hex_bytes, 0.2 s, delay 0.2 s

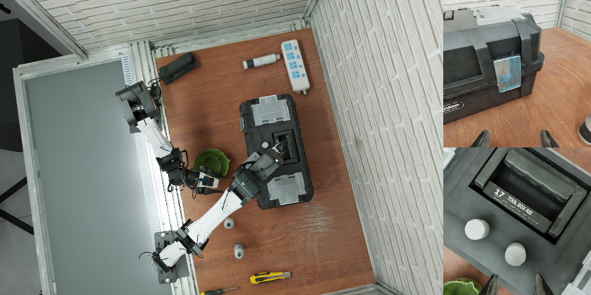R 145 1104 94, 34 88 33, 70 0 -72, 33. L -9 1193 19, 94 28 -20, -22 1 -98, 46. Camera 1332, -1 99 13, 100 1 0

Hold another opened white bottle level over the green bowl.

800800800800800800A537889437E87AD88683A834
